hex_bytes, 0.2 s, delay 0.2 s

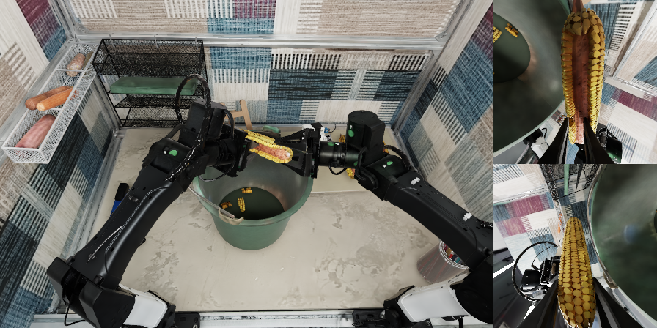R 87 530 457, -96 16 22, 11 96 -25, 47. L 20 534 466, 63 55 55, 23 -81 54, 19. Camera 885, 1 79 62, 100 -1 0

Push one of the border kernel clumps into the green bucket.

7EA8028097FB7EC7FFF8F82B80383C7A480B7FEFFF
